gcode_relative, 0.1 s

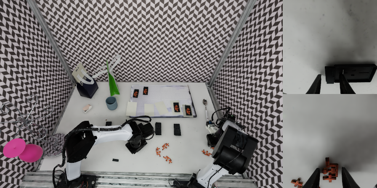R 240 -455 13, -1 0 -100, 19 -98 0, 34. L 187 1 20, 0 -1 -100, 71 -71 1, 32. Camera -102 -61 881, 64 5 -77, 6 -100 -2

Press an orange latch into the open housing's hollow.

T1 G91 G1 X0.0 Y0.0 Z0.0 A0.0 B0.0 C0.0 S27.8
T2 G91 G1 X0.0 Y0.0 Z0.0 A0.0 B0.0 C0.0 S32.1
